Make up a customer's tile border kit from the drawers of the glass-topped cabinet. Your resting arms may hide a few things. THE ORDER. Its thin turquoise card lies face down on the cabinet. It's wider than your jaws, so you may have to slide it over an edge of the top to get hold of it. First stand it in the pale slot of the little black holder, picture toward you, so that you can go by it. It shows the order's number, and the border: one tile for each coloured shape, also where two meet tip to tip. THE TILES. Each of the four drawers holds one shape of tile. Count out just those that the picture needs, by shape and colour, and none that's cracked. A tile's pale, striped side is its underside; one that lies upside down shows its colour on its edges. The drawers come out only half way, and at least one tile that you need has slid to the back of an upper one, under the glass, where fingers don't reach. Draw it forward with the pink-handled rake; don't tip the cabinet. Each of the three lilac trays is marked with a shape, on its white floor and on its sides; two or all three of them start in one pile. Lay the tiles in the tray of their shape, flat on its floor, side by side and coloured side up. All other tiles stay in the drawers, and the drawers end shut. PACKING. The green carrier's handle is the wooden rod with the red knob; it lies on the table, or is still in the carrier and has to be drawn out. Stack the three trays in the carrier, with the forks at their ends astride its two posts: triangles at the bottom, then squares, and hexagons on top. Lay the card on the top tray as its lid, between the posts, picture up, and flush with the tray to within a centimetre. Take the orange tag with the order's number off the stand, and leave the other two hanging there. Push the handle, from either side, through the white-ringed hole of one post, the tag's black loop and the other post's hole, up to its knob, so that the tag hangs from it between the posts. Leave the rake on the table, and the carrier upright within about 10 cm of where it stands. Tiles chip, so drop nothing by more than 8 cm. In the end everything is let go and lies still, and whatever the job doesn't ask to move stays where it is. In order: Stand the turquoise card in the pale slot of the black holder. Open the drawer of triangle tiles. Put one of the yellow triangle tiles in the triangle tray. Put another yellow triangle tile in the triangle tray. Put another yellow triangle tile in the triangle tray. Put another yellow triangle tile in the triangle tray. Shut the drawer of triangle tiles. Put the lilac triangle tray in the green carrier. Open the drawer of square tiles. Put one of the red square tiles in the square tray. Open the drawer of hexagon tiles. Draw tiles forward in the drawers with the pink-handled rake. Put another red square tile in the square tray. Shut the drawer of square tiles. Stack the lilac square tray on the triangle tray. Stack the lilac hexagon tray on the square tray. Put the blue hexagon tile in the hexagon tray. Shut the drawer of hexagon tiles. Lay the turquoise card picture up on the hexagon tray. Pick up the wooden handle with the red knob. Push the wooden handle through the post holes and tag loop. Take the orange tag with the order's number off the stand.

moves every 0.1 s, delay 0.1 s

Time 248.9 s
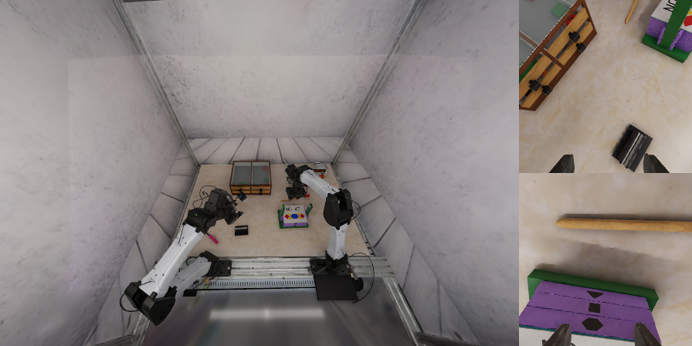C549 R554699367501600498595500531045 L475669335545575548560514421050

R517487518517457496500
R515493522514456494494
R513498524512456493500
R511503526508456491495
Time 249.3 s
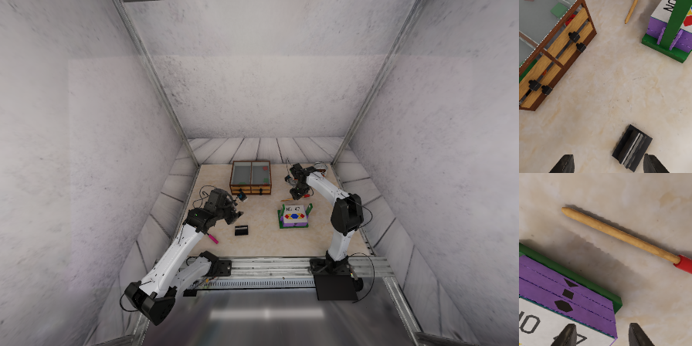C549 R558696369502599510575492566038 L475669335545575548560514421050

R510506527506456490500
R507512527502456489500
R505520529499456488500
R502529529495456487500
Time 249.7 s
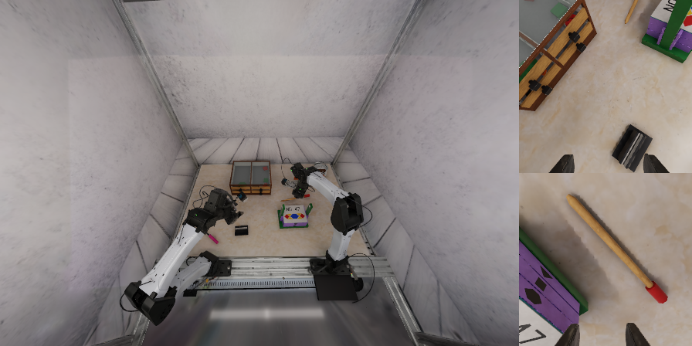C549 R559698374505599514540486590035 L475669335545575548560514421050

R502534526493457486500
R501535522491459486500
R501535516490461486500
R501529511491469488500
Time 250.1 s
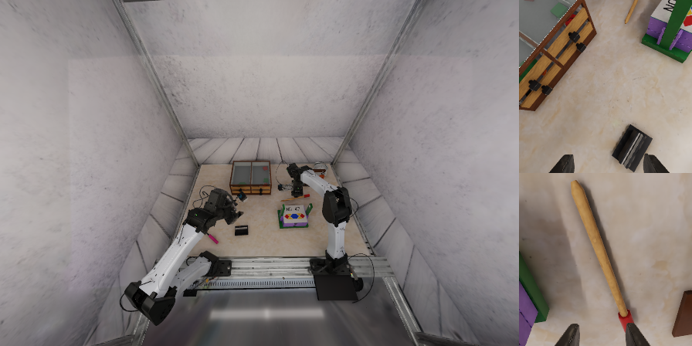C549 R559708381513599509502491600035 L475669335545575548560514421050

R500523506492476490500
R502514505495484493500
R503509505497490495500
R503508504497495497500
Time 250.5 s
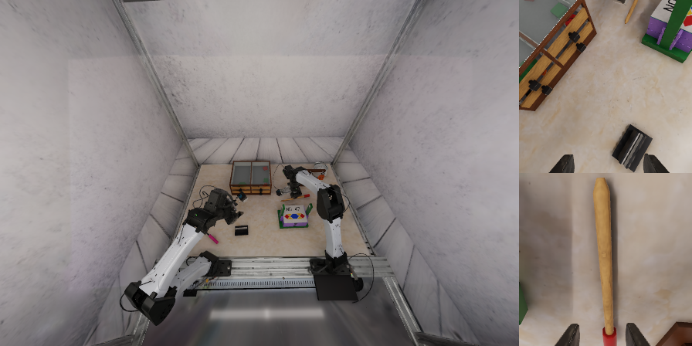C549 R558712382517598507483496598035 L475669335545575548560514421050

R503508504498497497500
R502508504498498498500
R502509503498498498500
R502508503498498498500
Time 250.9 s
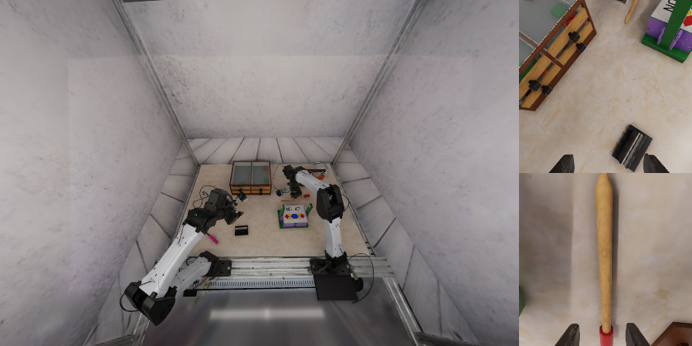C549 R558713382518598506481498598035 L475669335545575548560514421050

R502505502
R502501502
hold
hold
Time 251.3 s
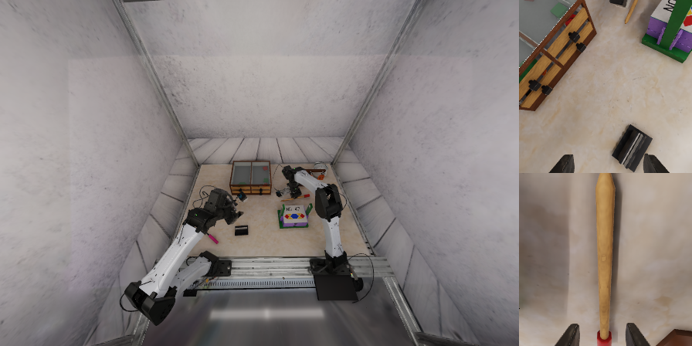C549 R558714383520598505479499598035 L475669335545575548560514421050

hold
R501507500
R501516501
R501524501
R501532500
R501529499
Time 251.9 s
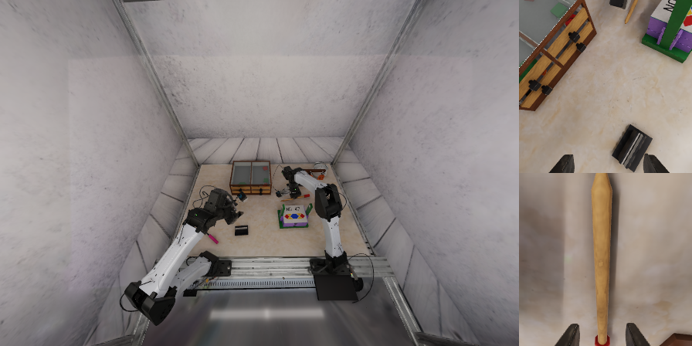C549 R558718383520598505479499598035 L475669335545575548560514421050

R500523501
R500513502
R500509501
R501508499
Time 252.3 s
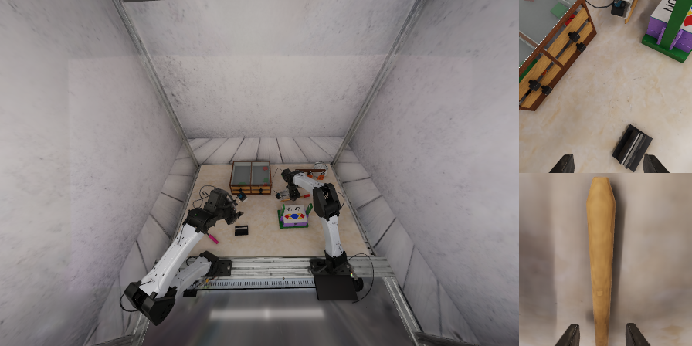C549 R558722383519598506479498598035 L475669335545575548560514421050

R502508497
R502507497
R502507497
R502505498
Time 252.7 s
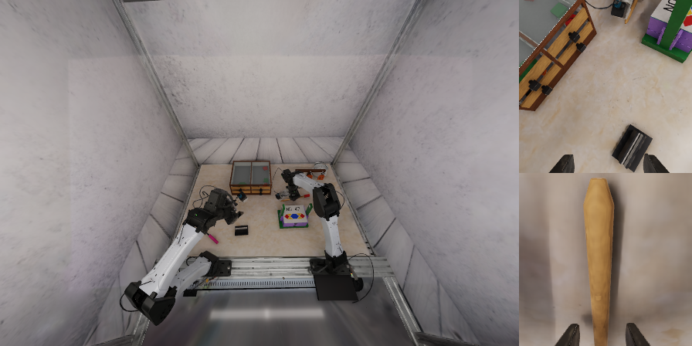C549 R558723383520598505479499598035 L475669335545575548560514421050

R501503499
R501502500500501500471
R500501500500501500471
R500500500500501500486
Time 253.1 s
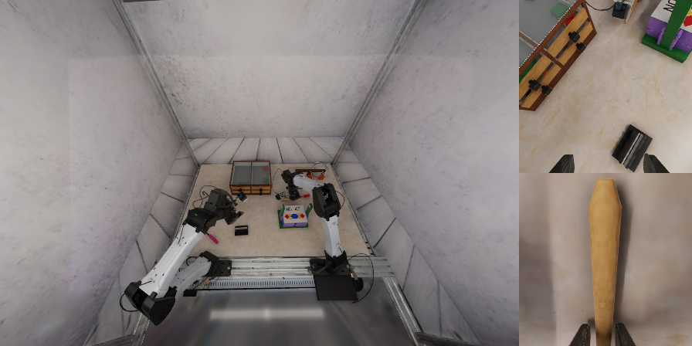C549 R558723383520598505479499598010 L475669335545575548560514421050

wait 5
R501489500
R501477500
R500460499
R498444500502501502491
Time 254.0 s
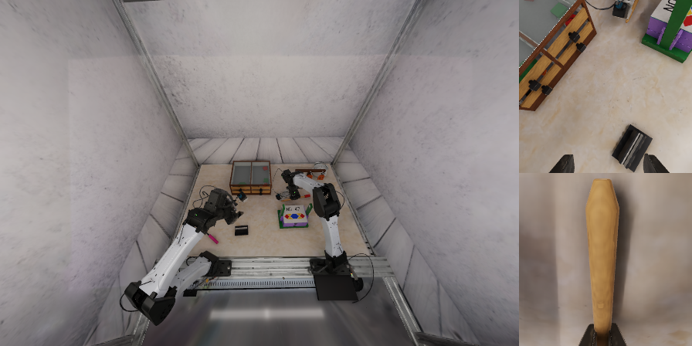C549 R559721383520598504479500598010 L475669335545575548560514421050

R496441498504504505491
R494441494507507508491
R489442492510513514491
R483444492514517519491
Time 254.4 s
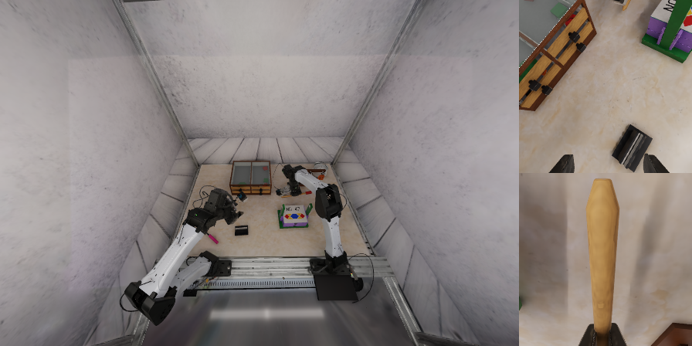C549 R558708383516598507485495599010 L475669335545575548560514421050

R477445491516522524491
R473447491517525527491
R466445497517529530491
R462443501518531532491
